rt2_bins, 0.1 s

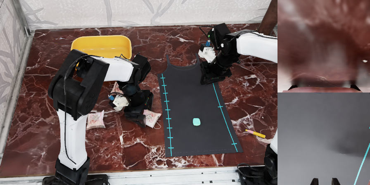R 353 -156 62, 15 24 -96, 23 -95 -20, 19. L 240 74 15, -15 -34 -93, 92 -40 -1, 64. Camera -315 130 883, 61 -3 -79, -5 -100 0

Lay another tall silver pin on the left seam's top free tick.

0 122 132 129 130 124 131 203 128 128 128 128 128 128 140
